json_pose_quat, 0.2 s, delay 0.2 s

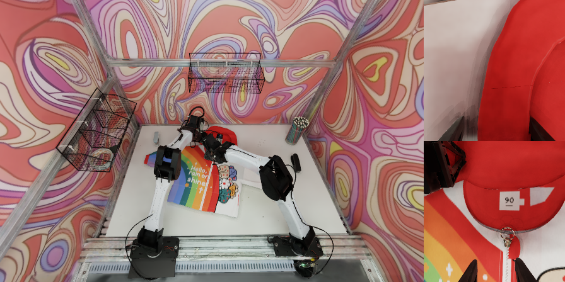R 435 54 74, 53 12 -84, -18 -95 -25, 35. L 607 122 23, 50 -26 -82, -30 -95 12, 56. Camera -126 66 878, 64 -1 -77, -1 -100 0
{"right": {"position": [0.435, 0.054, 0.074], "rotation": [0.098, -0.951, 0.123, -0.267], "gripper": 0.035}, "left": {"position": [0.607, 0.122, 0.023], "rotation": [0.101, 0.946, -0.131, 0.280], "gripper": 0.056}}

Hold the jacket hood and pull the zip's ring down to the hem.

{"right": {"position": [0.448, 0.053, 0.068], "rotation": [0.108, -0.948, 0.140, -0.263], "gripper": 0.036}, "left": {"position": [0.604, 0.120, 0.023], "rotation": [0.102, 0.947, -0.133, 0.274], "gripper": 0.055}}
